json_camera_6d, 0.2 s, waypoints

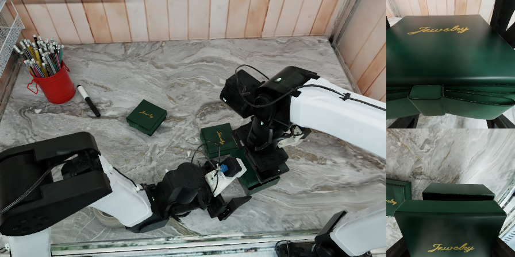R 136 78 662, -1 55 83, 41 76 -50, 84. L 106 132 704, 85 -11 52, 41 76 -51, 79. Camera 719, 1 -56 -83
{"right": {"position": [0.136, 0.078, 0.662], "rotation": [0.913, -0.335, 0.233, 0.407, 0.763, -0.502], "gripper": 0.084}, "left": {"position": [0.106, 0.132, 0.704], "rotation": [0.336, -0.642, -0.689, 0.407, 0.759, -0.509], "gripper": 0.079}}

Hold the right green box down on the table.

{"right": {"position": [0.143, 0.078, 0.653], "rotation": [0.913, -0.333, 0.237, 0.409, 0.754, -0.514], "gripper": 0.079}, "left": {"position": [0.105, 0.138, 0.711], "rotation": [0.345, -0.643, -0.684, 0.403, 0.760, -0.510], "gripper": 0.073}}
